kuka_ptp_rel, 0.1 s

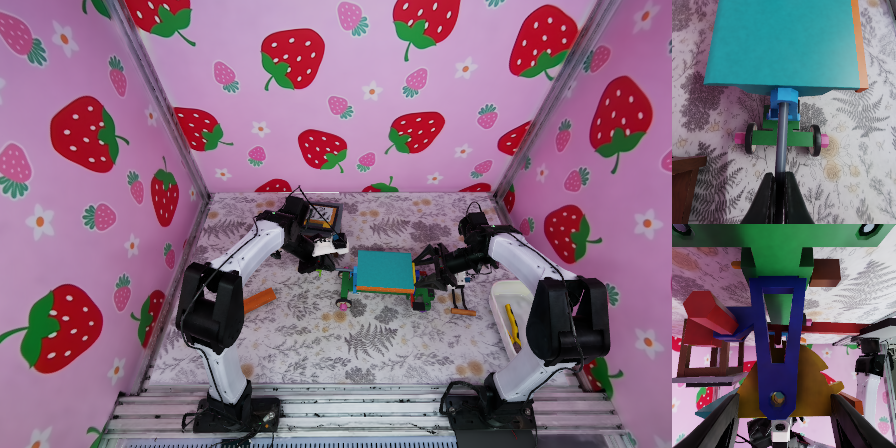R joints 2 96 69 -58 -51 99, 309 -161 148, 5 79 -61, -100 8 2, 67. L joints -19 105 84 -55 38 69, 335 78 144, -4 -64 -77, -100 6 0, 7. Camera -122 61 885, 64 0 -77, -1 -100 -1

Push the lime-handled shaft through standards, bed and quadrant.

R: PTP_REL {A1 -0.02, A2 0.03, A3 0.06, A4 -0.06, A5 -0.01, A6 -0.01}
R: GRIP(26.6)
L: PTP_REL {A1 0.26, A2 -0.01, A3 0.01, A4 -0.21, A5 0.20, A6 0.49}
L: GRIP(3.6)
